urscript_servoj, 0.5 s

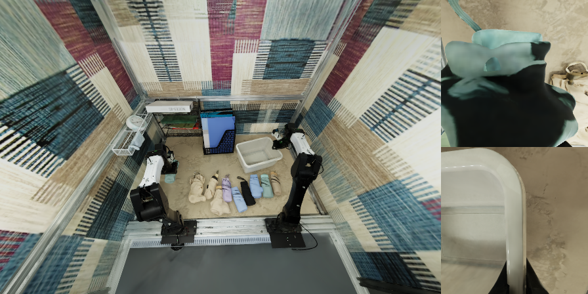R joints -11 125 115 -63 -16 -23, 491 -356 121, 32 21 -92, 26 -96 -13, 14. L joints 14 87 73 -65 3 14, 297 374 135, 16 1 -99, 1 -100 0, 47. Camera -112 59 889, 63 -1 -78, -2 -100 -1
servoj([-0.1993, 2.1781, 2.0090, -1.1048, -0.2815, -0.4023]) # right
rq_move(216) # right
servoj([0.2479, 1.5236, 1.2670, -1.1338, 0.0449, 0.2405]) # left
rq_move(120) # left

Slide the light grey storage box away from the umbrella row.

servoj([-0.3416, 2.2336, 2.1060, -1.1472, -0.2638, -0.4247]) # right
rq_move(255) # right
servoj([0.2622, 1.5481, 1.3702, -1.1874, 0.0595, 0.2631]) # left
rq_move(161) # left
